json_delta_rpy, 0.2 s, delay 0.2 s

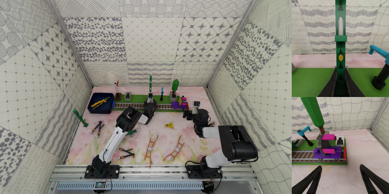R 391 -294 100, 92 3 -39, 1 -100 -5, 92. L 554 6 70, 100 -3 1, -3 -100 0, 16. Camera -135 44 878, 64 0 -76, 0 -100 0

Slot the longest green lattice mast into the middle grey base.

{"right": {"position": {"x": -0.7, "y": 15.8, "z": 17.6}, "rotation": {"roll": 0.6, "pitch": -0.8, "yaw": 3.9}}, "left": {"position": {"x": -0.6, "y": 0.2, "z": 5.0}, "rotation": {"roll": -0.2, "pitch": -0.2, "yaw": 0.1}, "grip": 0.15}}
